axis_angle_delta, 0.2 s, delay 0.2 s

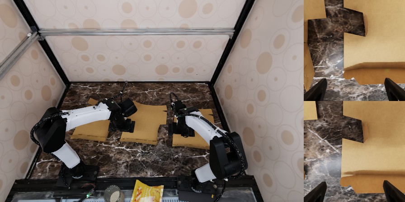R 239 -212 85, 11 -4 -99, 4 -100 5, 93. L 227 108 88, 10 -5 -99, 1 -100 5, 93. Camera -177 -82 887, 62 5 -78, 10 -100 1

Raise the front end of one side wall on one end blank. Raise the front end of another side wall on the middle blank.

right position: 0.4 -0.1 -0.4; rotation: 0.09 -0.70 -0.71 2.2; gripper: 9.4
left position: 0.8 -0.1 -0.6; rotation: 0.62 -0.78 0.04 1.6; gripper: 9.4
